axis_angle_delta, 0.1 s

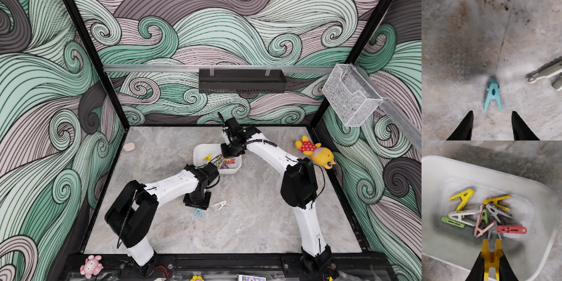R 446 -15 110, 32 21 -92, 29 -95 -11, 16. L 216 120 51, -1 1 -100, -21 -98 -1, 44. Camera -118 74 872, 65 -1 -76, 0 -100 1

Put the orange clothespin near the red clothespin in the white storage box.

right position: 0.4 0.3 -2.7; rotation: -0.75 0.66 0.01 0.4; gripper: 0.0
left position: 0.7 -0.8 -3.0; rotation: -0.55 -0.74 -0.38 2.7; gripper: 4.5
